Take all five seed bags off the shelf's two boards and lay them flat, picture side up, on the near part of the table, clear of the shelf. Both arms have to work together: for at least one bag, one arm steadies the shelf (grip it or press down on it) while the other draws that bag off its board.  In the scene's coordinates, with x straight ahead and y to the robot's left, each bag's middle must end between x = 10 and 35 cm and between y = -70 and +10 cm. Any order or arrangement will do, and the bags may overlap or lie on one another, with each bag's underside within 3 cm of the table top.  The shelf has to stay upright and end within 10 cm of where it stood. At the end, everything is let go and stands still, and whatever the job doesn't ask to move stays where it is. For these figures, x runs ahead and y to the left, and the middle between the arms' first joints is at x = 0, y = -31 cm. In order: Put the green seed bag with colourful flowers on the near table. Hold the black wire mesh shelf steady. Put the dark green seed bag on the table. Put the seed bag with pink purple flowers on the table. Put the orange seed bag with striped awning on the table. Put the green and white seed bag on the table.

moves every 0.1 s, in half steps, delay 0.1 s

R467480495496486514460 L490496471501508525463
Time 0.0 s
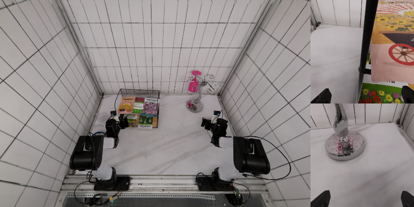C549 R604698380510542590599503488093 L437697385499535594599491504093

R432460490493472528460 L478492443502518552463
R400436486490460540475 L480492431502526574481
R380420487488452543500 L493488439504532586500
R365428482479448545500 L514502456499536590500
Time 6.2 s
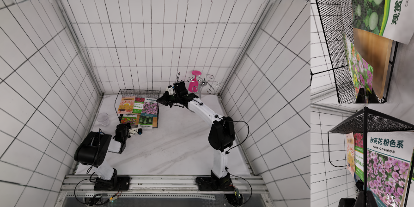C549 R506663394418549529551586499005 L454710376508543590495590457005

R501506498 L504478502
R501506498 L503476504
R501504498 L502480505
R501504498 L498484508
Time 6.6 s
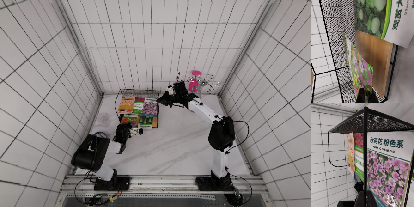C549 R506663394418549529551586499005 L456708375508543590495590457005

R501506498 L495486511
R501504498 L496486514
R501504498 L496484514504496500496
R501504498 L498482514504496500496
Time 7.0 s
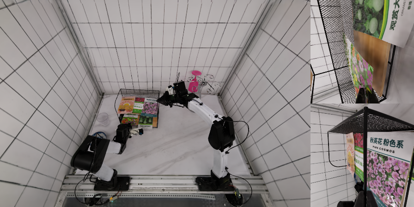C549 R507663394418549529551586499005 L456708375507544589495590456005

R501504498 L497484512
R501504498 L498488508
R501504498 L499494502
R501504498
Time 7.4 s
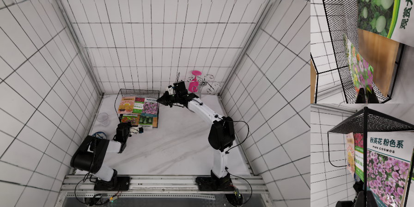C549 R507663394418549529551586499005 L455706376506543590496590457005

R501504498
R501504498
R501504498
R501504498
R501504498 L512488457498502499496
R501504498 L524478412496504500496
R501504498 L534476372496510500496
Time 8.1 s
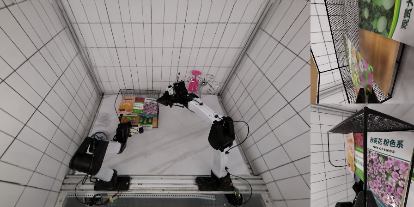C549 R507663394418549529551586499005 L457704374507542591496591459005

R501504498 L531496355490512502496
R501504498 L531524360486516507496
R501504498 L533540365482520509496
R501504498 L547548378483526512496
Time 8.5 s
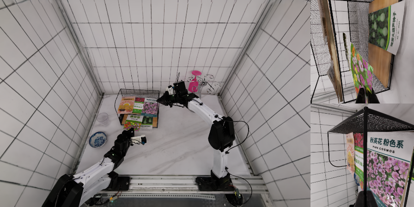C549 R507663394418549529551586499005 L467692353520533592495594467005

R501504498 L557548390484528515496
R501504498 L578544406489530515496
L590544421492528516496
R501504498 L597530449500524509496
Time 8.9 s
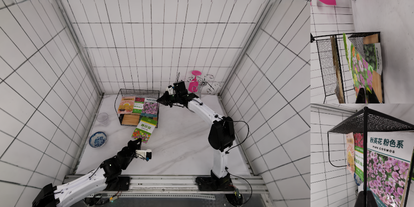C549 R507663394418549529551586499005 L482694334542536584486593468005

L604506472507522499496
L605478503514524484496
L610454519519530474496
L604452538521538470496
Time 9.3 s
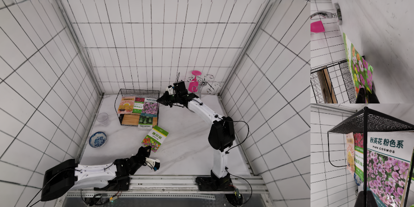C549 R507663394418549529551586499005 L496703327550543575470590468005

L597456548521544470496
R500504500 L587468559523544471496
L587474555525546470496
L584480551520540476496
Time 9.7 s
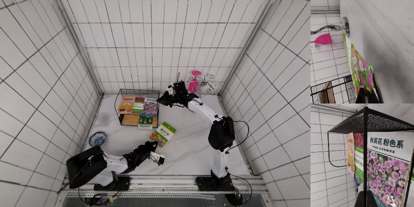C549 R507663394418549529551586499005 L507705337562538569473593474005

L581478549515534483496
L574478544504522495496
L563500539492512512496
L541550522487508518496
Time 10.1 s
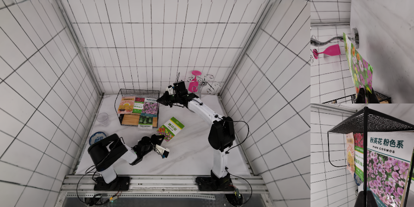C549 R507663394418549529551586499005 L519702347572529563478596481005

L516598508486506520496
L496614494486506520496
L494584490494504513496
L498534495
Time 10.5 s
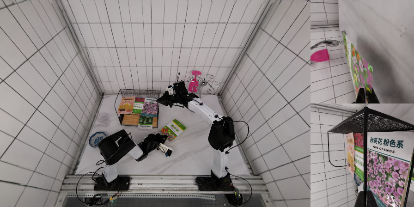C549 R507663394418549529551586499005 L523713349570540559469592474005

L499522497505504498496
L497522496503504499540
L495518496502504501540
L495512496502504501532
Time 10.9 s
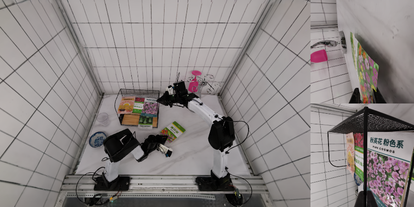C549 R507663394418549529551586499005 L523715349570539560470592475030

L494514493501504503507
L480516482
L465516470
L457506464
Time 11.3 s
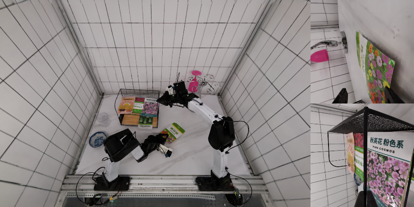C549 R507663394418549529551586499005 L522716348571539559470592476049

L463484467
L454456476506488496500
L438454477504472495500
L422470492500450500496
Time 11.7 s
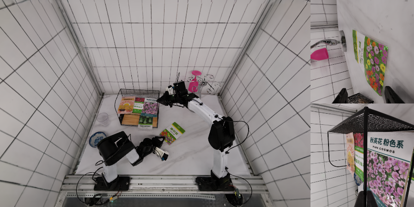C549 R507663394418549529551586499005 L516713343570538561471593476049

L420486506496436503500
L417500529493424506500
L408514540492418507500
L404522552492418507500
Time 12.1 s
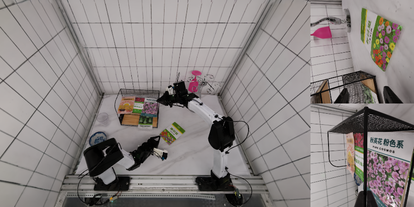C549 R507663394418549529551586499005 L508707343553536577480593470046

L408518558495420506500
L409520565496430505500
L408530567493438506500
L402540571492452507500
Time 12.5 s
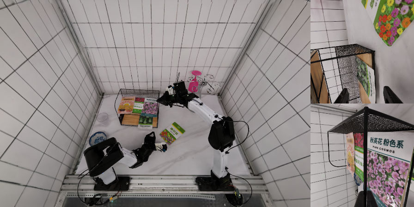C549 R507663394418549529551586499005 L498708353523538590491593463046

L409542570490466506500
L438532546493480506500
L475516524497494501500
L504502506
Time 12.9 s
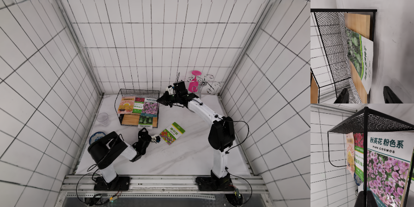C549 R507663394418549529551586499005 L483713363503542590496591458046

L510500502
L505502503
L504504502
L502504501
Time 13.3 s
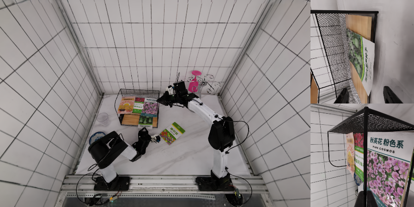C549 R507663394418549529551586499005 L484713363504542591497591458046

hold
hold
hold
hold
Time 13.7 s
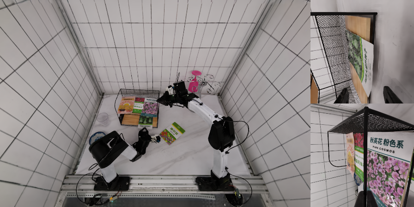C549 R507663394418549529551586499005 L484714363505542591496591458046

hold
L497518505499498502500
L494538508
L493540514
L496528518
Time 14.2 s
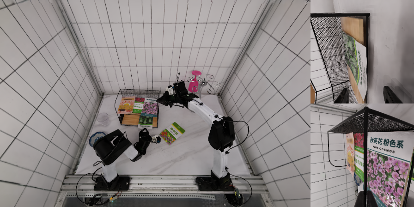C549 R507663394418549529551586499005 L484718364504543590494590457046

L497508539
L498510550
L499510559
L500512560
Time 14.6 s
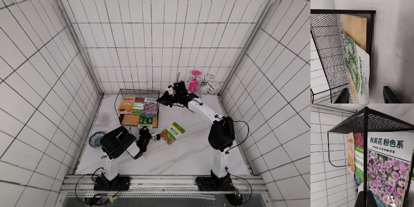C549 R507663394418549529551586499005 L484719371503540591497591460045

L501504536496502505500
L500498513495502506500
L497492492493502506460
L494484484493502506460
